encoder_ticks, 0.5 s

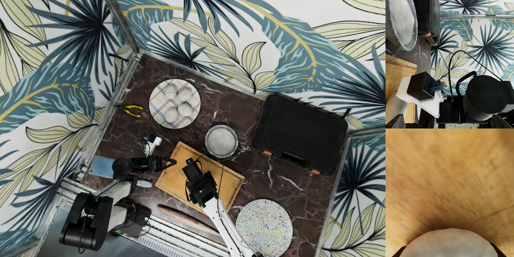R joints 56 130 108 -67 2 5, 246 62 39, 0 0 -100, 78 -62 0, 68. L joints 14 93 12 82 76 -91, 280 204 152, 47 -88 0, 0 0 100, 83. Camera 331 141 909, 14 6 -99, 42 -91 0
2686,3531,3275,1282,2068,2100,68,2206,3112,2185,2986,2911,1017,83

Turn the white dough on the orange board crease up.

2653,3256,2949,1601,1998,2007,59,2206,3112,2185,2986,2911,1020,84
